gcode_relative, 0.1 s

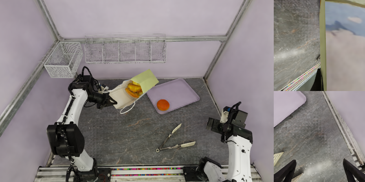R 212 -411 152, 52 -21 -83, -38 -93 0, 96. L 334 184 228, 14 -75 -64, 14 -63 77, 2. Camera -121 57 881, 64 -1 -77, -2 -100 0

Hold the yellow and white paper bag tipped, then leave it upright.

T2 G91 G1 X3.6 Y-0.1 Z-5.8 A0.9 B-3.6 C-2.1 S0.0
